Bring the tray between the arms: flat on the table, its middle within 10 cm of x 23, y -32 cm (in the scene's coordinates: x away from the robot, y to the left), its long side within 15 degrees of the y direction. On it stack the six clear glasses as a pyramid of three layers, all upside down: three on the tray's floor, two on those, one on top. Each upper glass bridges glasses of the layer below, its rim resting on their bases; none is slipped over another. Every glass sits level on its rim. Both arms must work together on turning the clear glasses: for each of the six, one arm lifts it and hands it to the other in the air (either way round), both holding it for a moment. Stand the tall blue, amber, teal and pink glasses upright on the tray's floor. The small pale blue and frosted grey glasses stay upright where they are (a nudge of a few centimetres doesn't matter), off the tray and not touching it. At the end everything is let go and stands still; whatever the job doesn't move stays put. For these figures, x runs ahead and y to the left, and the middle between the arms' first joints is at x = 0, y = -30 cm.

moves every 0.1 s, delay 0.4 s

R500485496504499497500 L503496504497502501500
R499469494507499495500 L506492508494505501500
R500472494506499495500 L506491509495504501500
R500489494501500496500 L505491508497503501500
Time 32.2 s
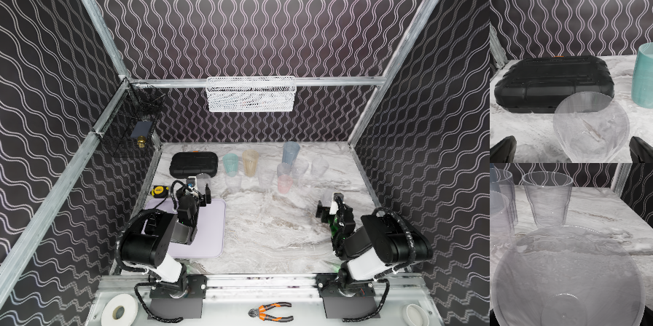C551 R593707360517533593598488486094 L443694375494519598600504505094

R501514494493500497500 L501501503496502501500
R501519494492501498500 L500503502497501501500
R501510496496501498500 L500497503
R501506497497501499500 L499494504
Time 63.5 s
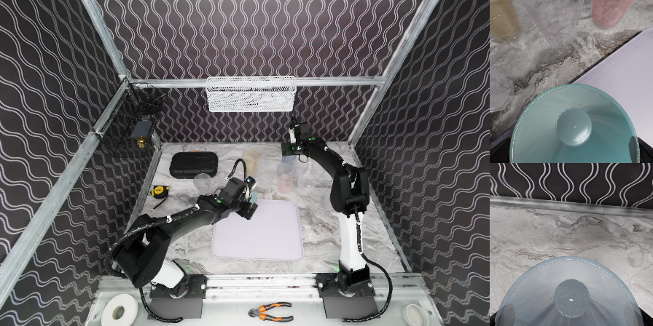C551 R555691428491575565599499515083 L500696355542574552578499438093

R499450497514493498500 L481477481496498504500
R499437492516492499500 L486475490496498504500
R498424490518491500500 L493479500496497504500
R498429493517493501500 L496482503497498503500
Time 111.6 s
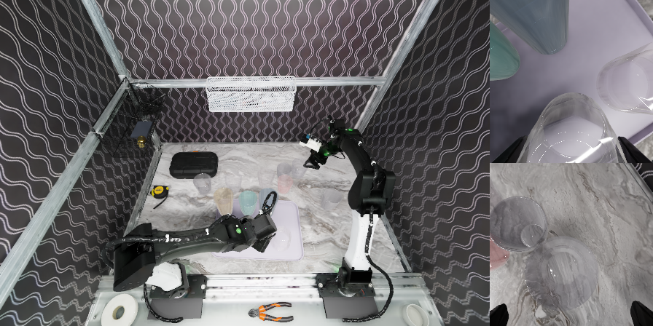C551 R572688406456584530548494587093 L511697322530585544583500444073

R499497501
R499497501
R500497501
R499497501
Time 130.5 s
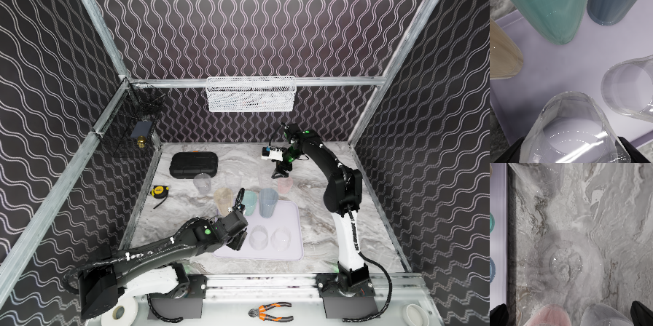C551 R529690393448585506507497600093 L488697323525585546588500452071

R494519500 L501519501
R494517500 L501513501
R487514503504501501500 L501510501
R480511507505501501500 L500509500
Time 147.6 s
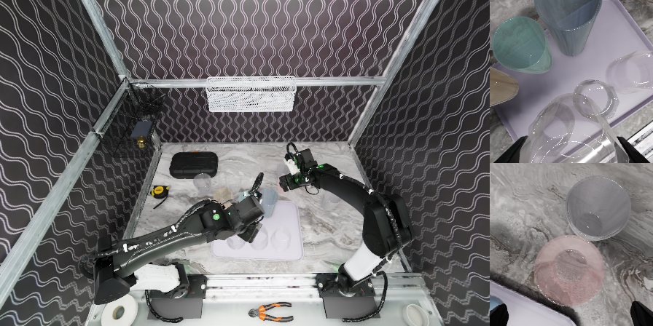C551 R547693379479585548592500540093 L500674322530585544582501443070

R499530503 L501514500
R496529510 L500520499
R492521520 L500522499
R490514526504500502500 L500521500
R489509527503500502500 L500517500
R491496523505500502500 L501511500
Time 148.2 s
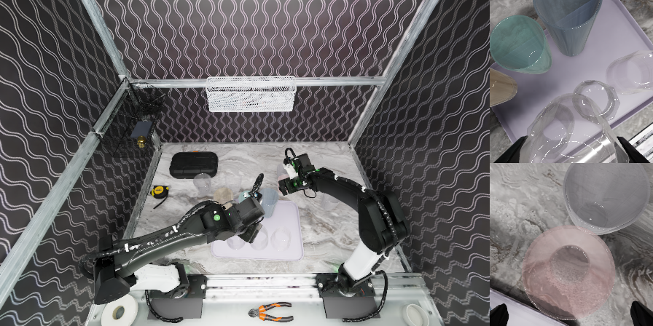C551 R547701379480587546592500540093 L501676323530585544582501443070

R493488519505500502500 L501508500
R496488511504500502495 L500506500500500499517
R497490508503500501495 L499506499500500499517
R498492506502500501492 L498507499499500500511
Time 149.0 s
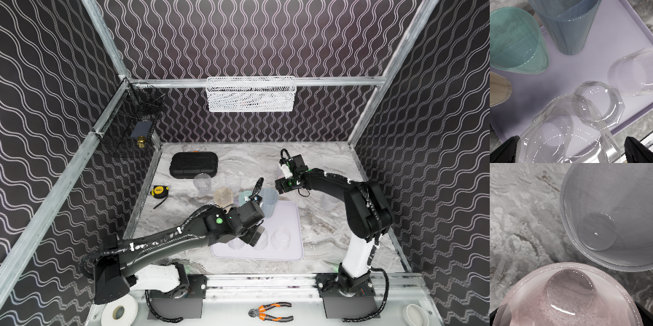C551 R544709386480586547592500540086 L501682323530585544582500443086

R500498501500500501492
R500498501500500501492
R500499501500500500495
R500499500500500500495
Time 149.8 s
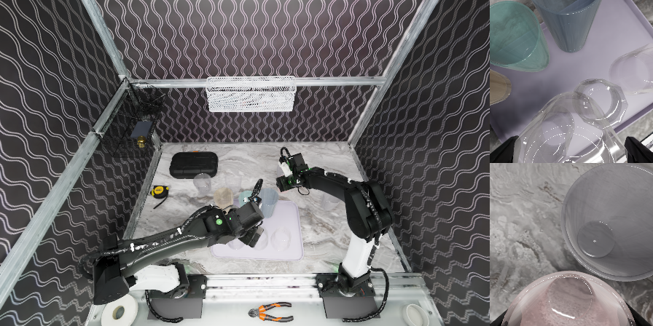C551 R544707387479585549592499540073 L501682322530585544582500443086

R509474467500494501500 L459465504500492506500
R507490473497496500500 L466479505500493507500
R507497473497496499500 L465486509501494507500
R507500472497496500500 L462490514501494507500
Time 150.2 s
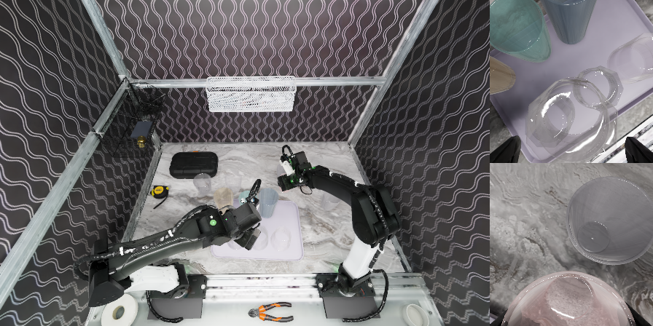C551 R545699384478584550591499542073 L497676319529586542582500443086

R508498467498495500500 L456488521502493506500
R505495474500496501500 L466488516502496505500
R503496476500495501500 L470492516502498504507
R502501475500495501500 L471496519502499503507
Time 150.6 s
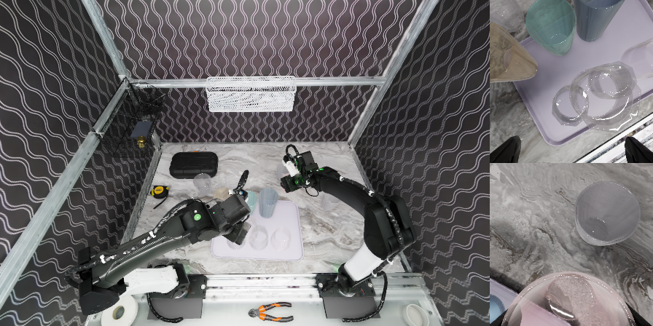C551 R546694378476583550589499546073 L487670321523587544586502450086

R502504470499494500500 L465498524503496503500
R502503475499495501500 L475500518503499503500
R498502477500495501500 L479506519502500502500
R496506476499495501500 L478509524502499501500
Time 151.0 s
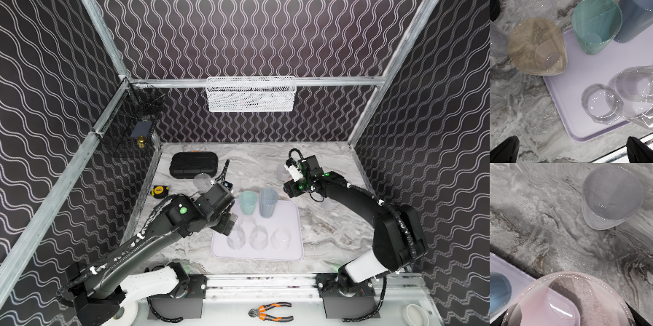C551 R548692371474583548587499550073 L474667328515587548591507459093

R495509472499495500500 L472511531503496501500
R495507478499495501500 L481507525503499500500
R493507481500496501500 L486507527504500499500
R491508482500496501500 L485510531503499499500
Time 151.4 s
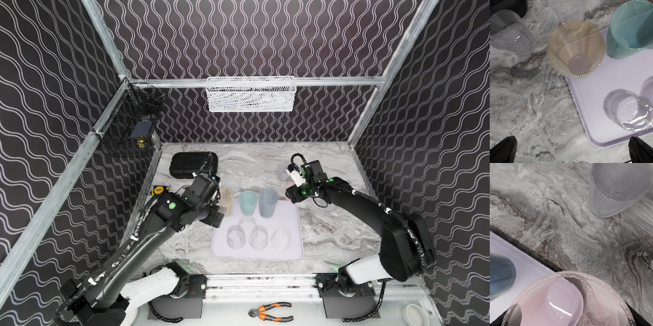C551 R549693365472584547585499552073 L465668334511586550593509464093

R489512478499496500500 L480515536503497499500
R492509482 L486512530
R496504490 L489512532503499498500
R500500496 L491513536503498497500
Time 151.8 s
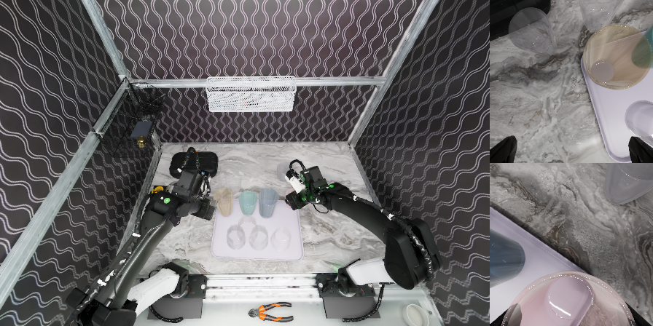C551 R547696359471585544583499556073 L456671341507585552595510471093

R500499497 L487518542503496496500
R500500497 L491515534502497497500
R501500497 L495514535502497496500
R501500497 L499513538503497496500
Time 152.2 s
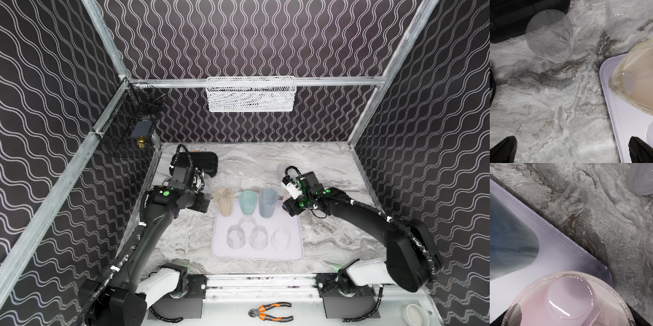C551 R545698355469586541580500560073 L450676349504585553597510477093

L499515542502496496500
L499511539503496496500
L502504536504495496500
L504498533505495495500
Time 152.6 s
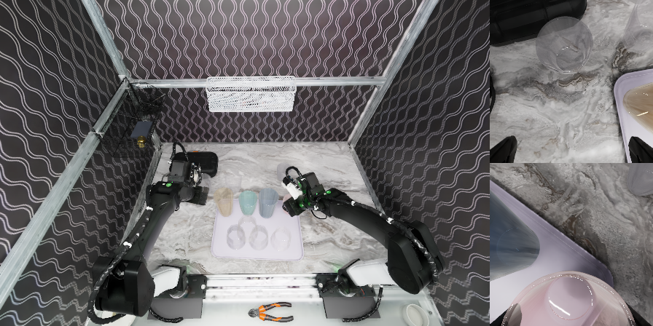C551 R545698354469585542580500559073 L446682359503585553598507482093

L505496531504496496500
L505498526503496496500
L505498522503497496500
L505498519502497497500
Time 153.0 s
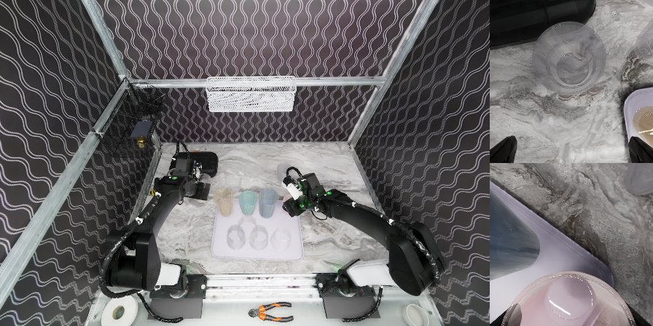C551 R545698354469585543581500559073 L446690368503586551599505486093

L505498518502497497500
L505498519502498497500
L504499518502498497500
L504498516502498498500
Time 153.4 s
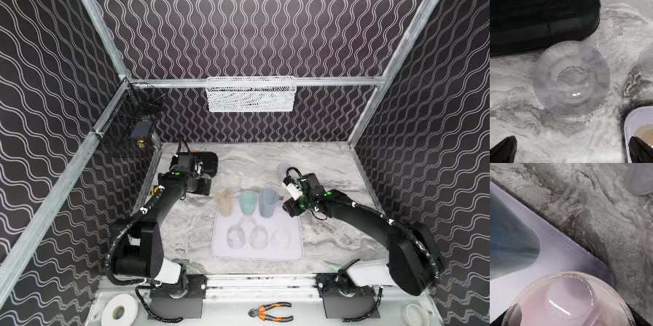C551 R545698354469585543581500559073 L446691372503586551599503489093

L503497513502498498500
L503495511
L503495511
L503495510
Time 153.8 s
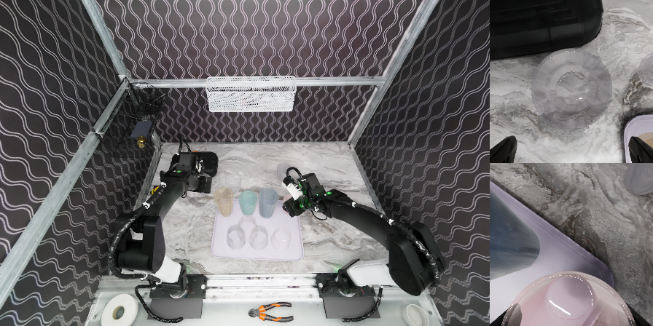C551 R545698354469585543581500559073 L447692374503586551600502491093

L503495510
L503496508
L502498505
L501500502
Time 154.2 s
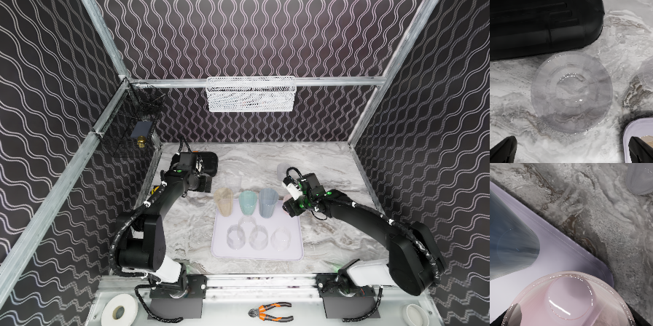C551 R545698354469585543581500559073 L447692376503586551600501492093

hold
hold
hold
R500507500 L499515503
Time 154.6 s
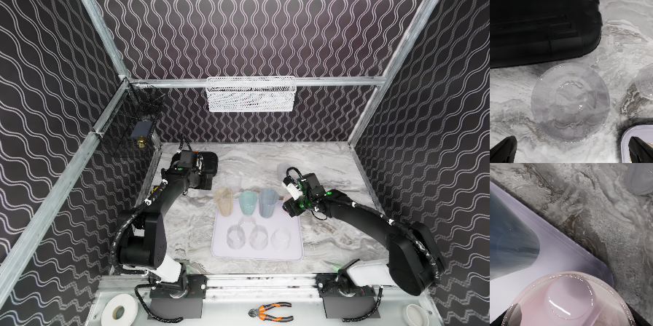C551 R545698354469585543581500559073 L447691378504585553600500492093

R500514500 L498530506
R500514500 L498531504
R499515502 L498535506
R497516505 L500530514
R497517504 L500524520
R498516504 L500519520
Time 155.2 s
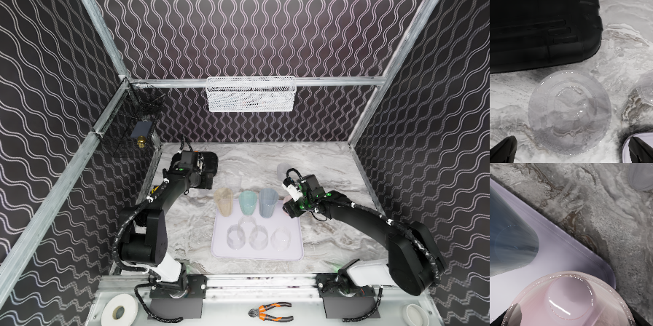C551 R545700353469585542581500559073 L448695380504585553600500492093

R498509504 L500506515
R498504505 L500496512503500500500
R498503504501500500517 L499494506503500500495
R499504502500500499517 L498498502501500500495
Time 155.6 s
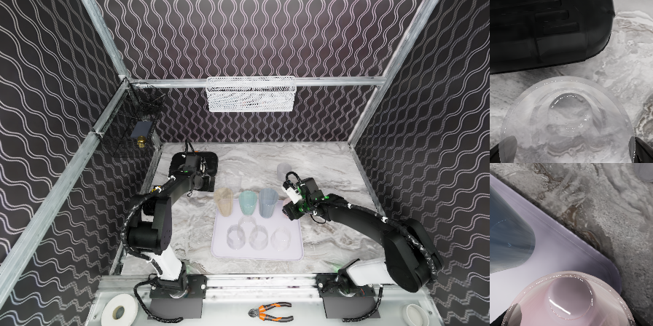C551 R545705353469585542581500559073 L448705383504586551600500492093

R500504501499500499510 L498499500501500500492
R500505500 L498499500500500501492
R500505500 L498500500500500501492
R500503501 L498500499500500501492
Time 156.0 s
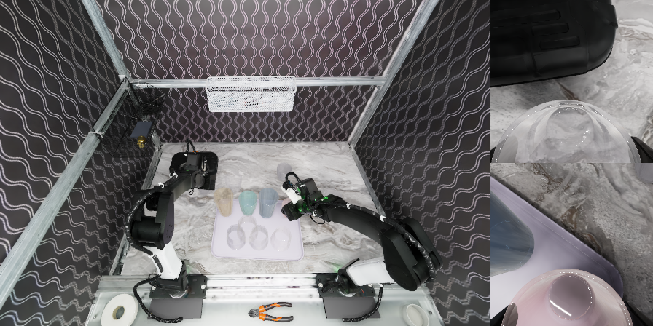C551 R545705354469584544581500559084 L448705386504585552600500492090

L498500499500500501495
L498500499500500500495
R507487491498500499500 L499483495501500496506
R514476480496500498500 L500467491503499492500
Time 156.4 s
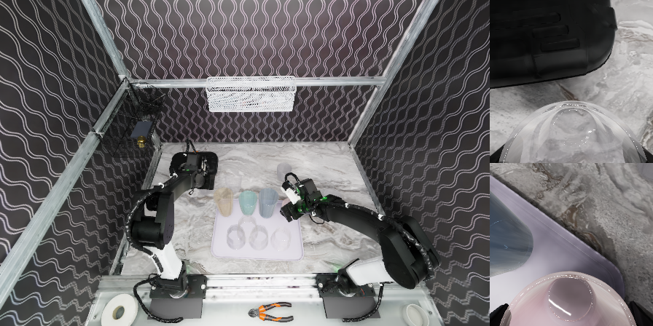C551 R545707354469585543581500559089 L448705387504585553600500492083

R514464473494501504500 L505452487504498487500
R510456471493503510500 L511441486506498483500
R504460474491505516500 L519441488505498480500
R500466475488507521500 L523446490503497477500
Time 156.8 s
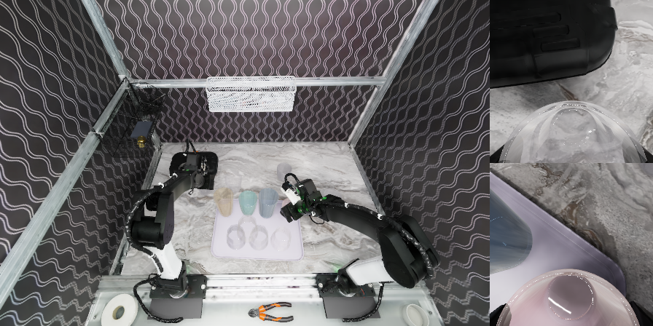C551 R545707352470586541581500559089 L448705386505585552600499492083

R496469480486507524504 L528452491501498476500
R492467485487508527500 L531455492500498474500
R487464491488507528500 L535456493500498473500
R484462494490507529500 L539455495501498472500
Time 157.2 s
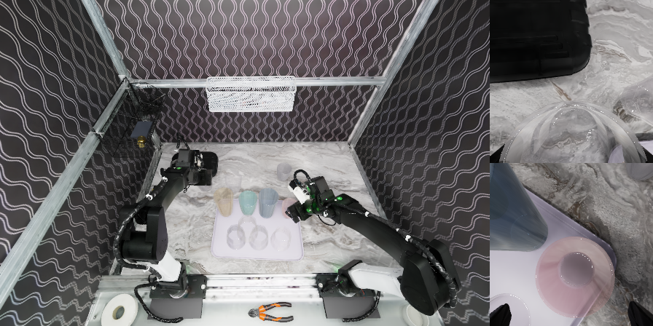C551 R548693346462584540582511556089 L451688383518580558598483494083

R483461498490507530500 L543455495501499471500
R483461501491507530500 L547454496501499471500
R482459505492507531500 L548454496501500470500
R481457508494507531500 L548453497502500469500
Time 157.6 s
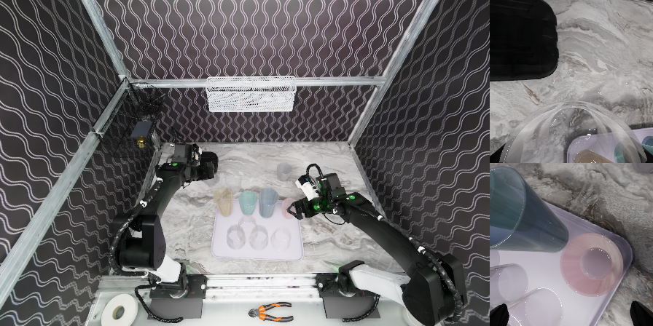C551 R548686344449578536582532547093 L457679382531575558593464497083

R481455511495507531500 L548454494503500469500
R481454513495507531500 L548456492504500469500
R482455513495507531500 L548462487503500469500
R483457513495507531500 L546468485501500468500
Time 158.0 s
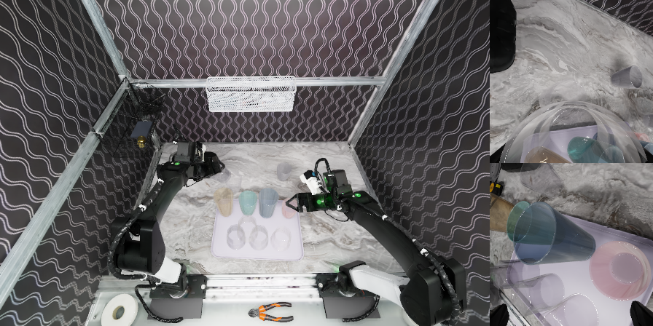C551 R545678345433567534575556535093 L469671381548567557581442501083

R484460513494507531500 L544470485501501468500
R485463512494507531500 L543468486502501468500
R485462513494507531500 L540466486504502468500
R486462512495507529500 L536465486505502470500
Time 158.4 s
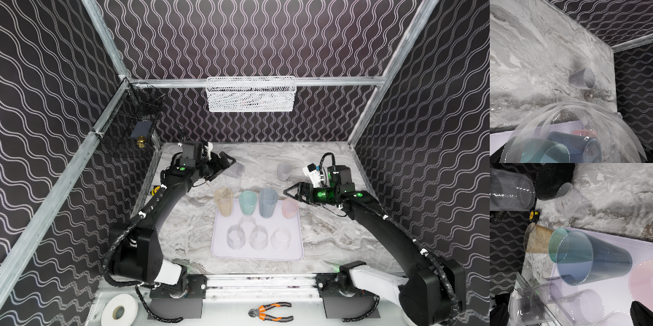C551 R540668350421549537559576525093 L482662378563552558563422502083

R490467509498505523500 L526466490505502476500
R490471508498504521500 L521466490506502478500
R492476508498504519500 L518467491506502479500
R493480507497504517500 L517473488505503481500
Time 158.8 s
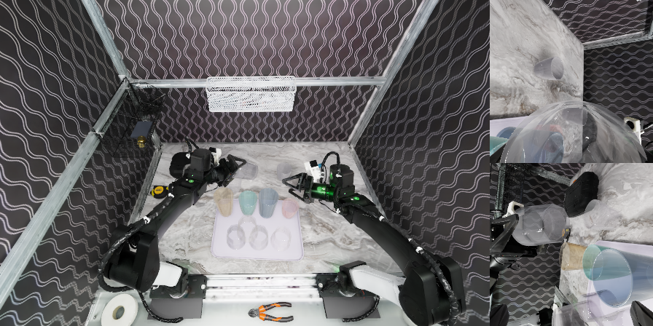C551 R536660355414527543535593512093 L496660373575534556537407506083

R495482506498504514500 L515476489505503484500
R496483505499504512500 L512476491505503486500
R497485505500503511500 L511479491505503487500
R497488505499503511500 L511483491504503488500
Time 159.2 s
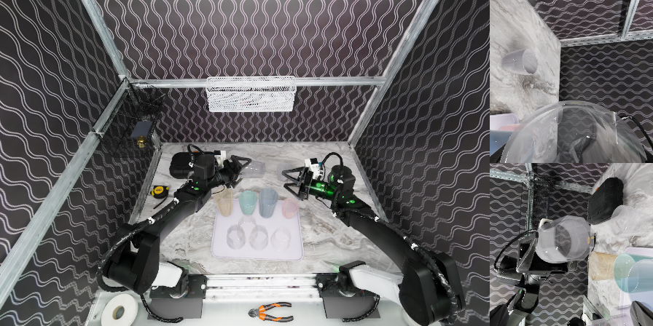C551 R534654357412515545520598508093 L500657372580522556523403506083

R497489505499503510500 L511487491503504488500
R497489504499504510500 L511488491503504488500
R498490503500503508500 L508491493503503491500
R500492502501502506500 L506492494503502493500
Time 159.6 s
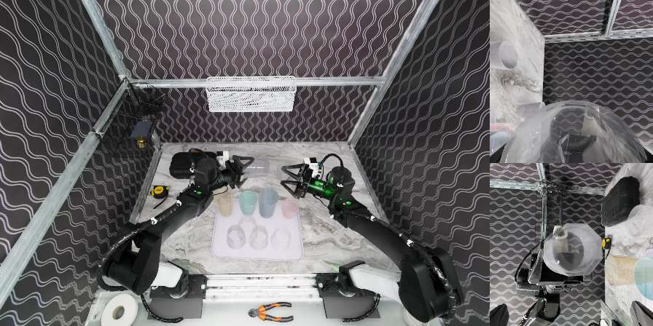C551 R532651359412505547509600505093 L504652370583511555511401504083

R501495502501502503500 L504491495503502495500
R501497500 L503493496503502496500
R501498499 L503496496502502498500
R501498499 L503497496502502498500
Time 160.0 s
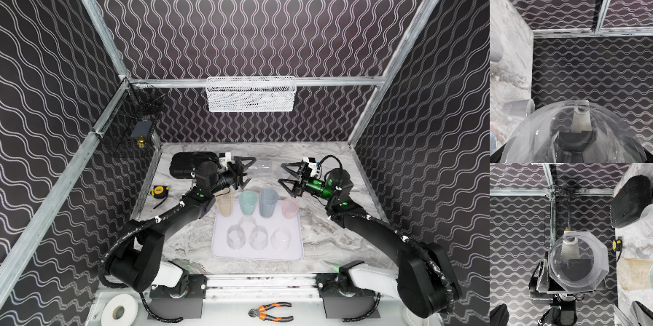C551 R531649360413500549502600503093 L506651369584505554504400504083

R501498499 L503498496
R501498499 L502499497
R501498499
R500498499
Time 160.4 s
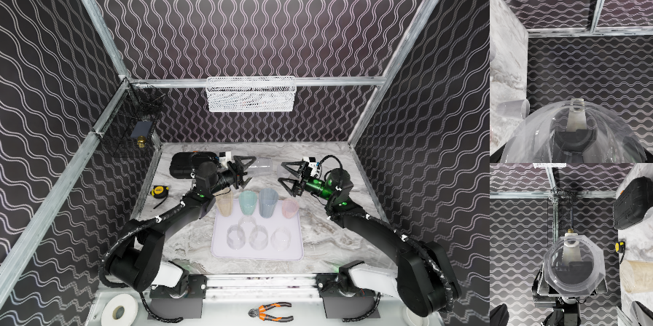C551 R531648360413499550501600503093 L506650368584502554501400503083

R500498499
R500498499
R500498499
hold
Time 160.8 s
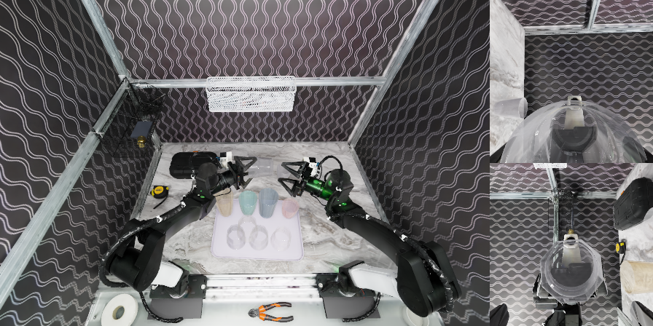C551 R531648360414499550500600503093 L507649368585501553500400501083

hold
hold
hold
R491500507
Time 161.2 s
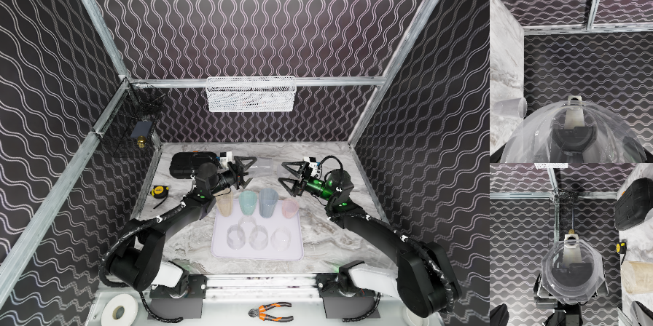C551 R531648360414498550500600504093 L507649367585500552500400501083

R484500513
R482500516
R483496519
R486492517502501501500
R487491515503501502500
R489493513503501501500
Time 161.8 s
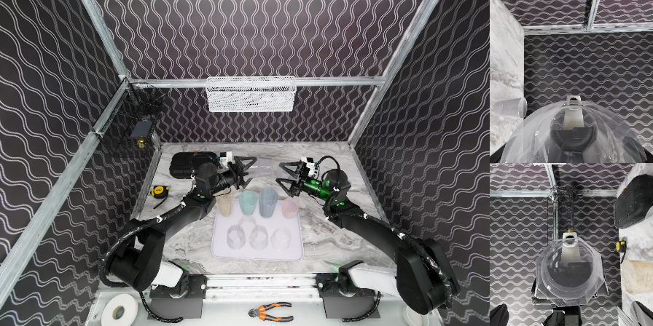C551 R528649361413499549501600502093 L507649367585500552500400501083

R491494511
R492493511
R492493511
R491494511
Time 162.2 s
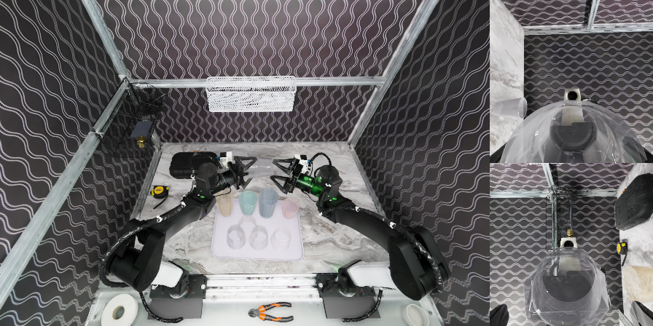C551 R523650364413499549501600502093 L507649367585500552500400501083

R492495510
R494495508
R497495507
R498495506501501501495
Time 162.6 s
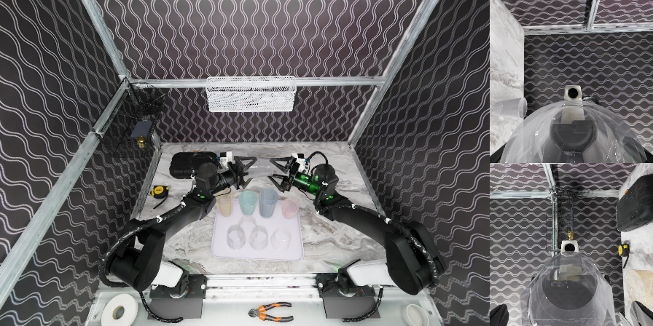C551 R521649366413499550500600503093 L507649367585500552500400501083

R498496506501501501495
R498496506501500501492
R498496505501500500492
R499497503501500500492
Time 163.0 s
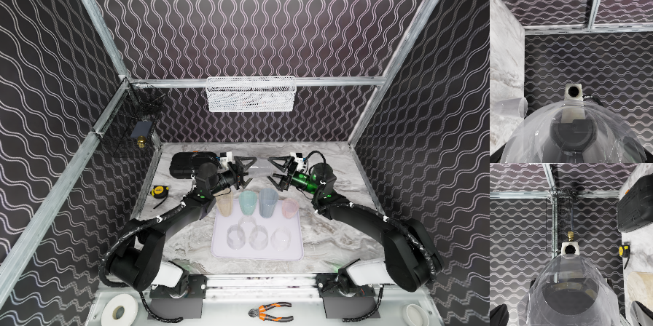C551 R520649367413499550500600503092 L507649367585501552500400501083

R500499501500500500492
R500501500500500500492
R500500500500500500492
R500498500501500500492
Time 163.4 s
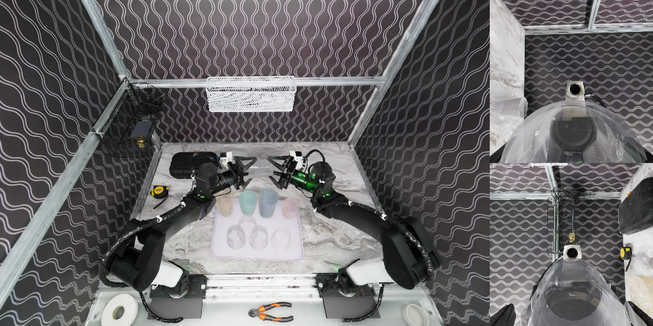C551 R519648368414498550500600504080 L507649367585501552500400501083

R501498499501500500492
R500497499501500501492
R500497499501500500495
R500497499501500500495
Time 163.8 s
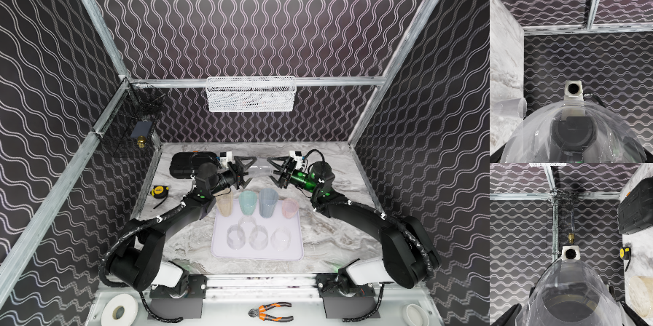C551 R519649368414499550500600503069 L507649368585500553500400501083

R500497499501500501506
R500497499
R500498499
R501497499
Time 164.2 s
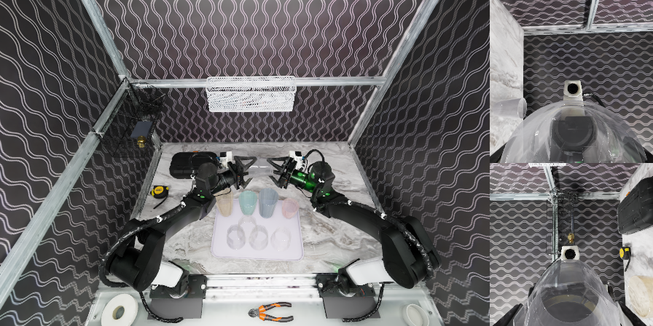C551 R519649368414499550500600503068 L507649368585500553500400501083

R501498499
R500498499
R500498499
R500498499
R500498499
R500498500
R500498500
R500498500
R500498500
R501498500
R500498500
R500498500
R500498500
R500497500
R500498500
R500498500
R500498500
R500498500
R500498500
R500498500
R500498500
R500498500 L500501500499499500514
R500498500 L500501500499500500511
L500500499499500500508
hold
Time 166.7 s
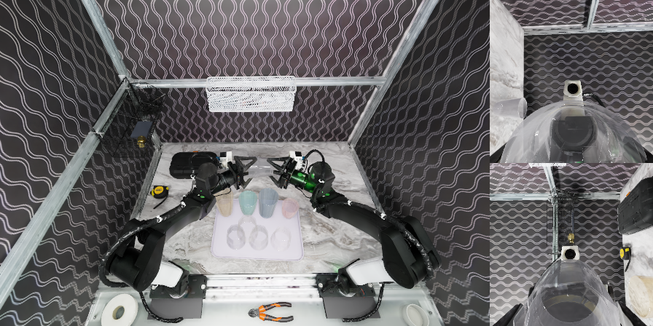C551 R519649368414498550500600503068 L507649367585500552500400500083

hold
hold
R506501496 L488500491500501500500
R512502492499499499500 L476502482500503500500
